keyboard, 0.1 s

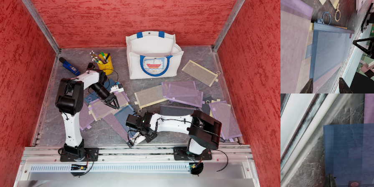R 24 952 238, -2 100 1, -60 -2 80, 0. L -148 924 398, 61 62 -50, 49 -79 -38, 37. Camera 982, -1 88 47, 100 1 0

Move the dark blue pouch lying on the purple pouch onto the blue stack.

R> d1 f2
